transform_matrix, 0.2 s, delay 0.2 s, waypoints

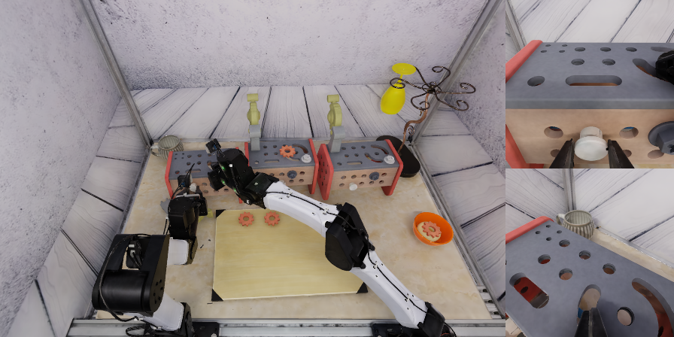R 461 247 169, 71 59 -39, 64 -77 0, 0. L 397 313 124, 97 8 -23, 9 -100 0, 26. Camera -125 94 848, 65 2 -76, 1 -100 -2
right matrix: 0.304 0.640 0.706 0.461 0.249 -0.769 0.590 0.247 0.920 -0.004 -0.393 0.169; gripper: 0.000
left matrix: 0.231 0.086 0.969 0.397 0.023 -0.996 0.083 0.313 0.973 0.003 -0.233 0.124; gripper: 0.026

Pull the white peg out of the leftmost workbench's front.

right matrix: 0.331 0.635 0.698 0.459 0.283 -0.772 0.568 0.237 0.900 0.009 -0.436 0.140
left matrix: 0.205 0.125 0.971 0.378 0.268 -0.961 0.067 0.312 0.941 0.247 -0.230 0.126; gripper: 0.010
